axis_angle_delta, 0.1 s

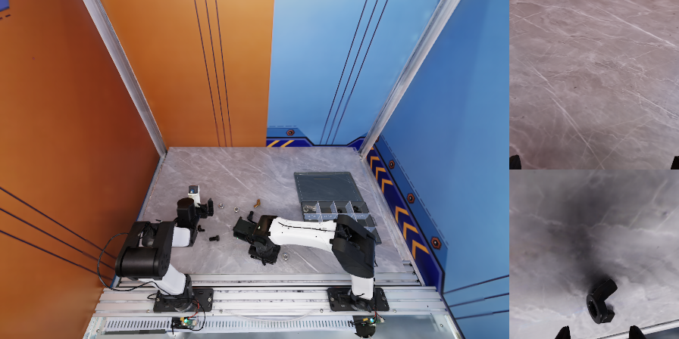R 138 21 41, 0 -1 -100, -32 -95 1, 41. L 377 305 70, 90 1 -44, -1 -100 -5, 95. Camera -123 56 875, 65 0 -76, 0 -100 0

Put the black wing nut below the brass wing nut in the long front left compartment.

right position: 0.1 -0.1 -1.2; rotation: 0.24 0.57 -0.78 0.7; gripper: 4.2
left position: 0.0 0.0 0.0
